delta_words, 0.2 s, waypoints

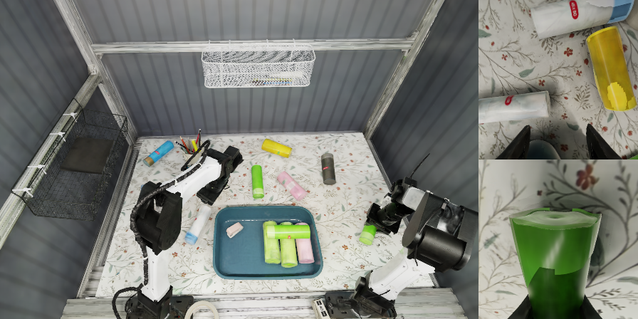R 473 873 385, -11 99 9, 81 14 -56, 34. L -127 788 475, -32 93 16, 46 0 89, 56. Camera 893, -1 78 63, 100 2 0

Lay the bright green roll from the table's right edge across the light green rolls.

R left 1 up 16 near 2 tipaway 0 close 12 L left 28 down 2 away 23 tipaway 2 ccw 4 tipleft 1 close 1
